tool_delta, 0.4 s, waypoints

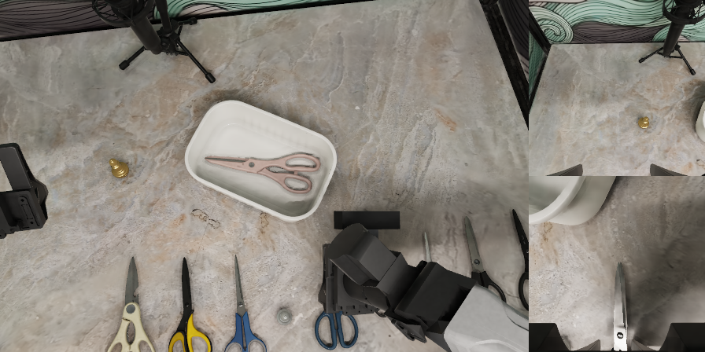R 110 716 41, -30 92 25, 95 30 7, 34. L -320 519 154, -11 67 74, 99 1 14, 74. Camera 735, 0 94 33, 100 0 0

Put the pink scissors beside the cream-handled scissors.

R505498426499498495499 L500500500
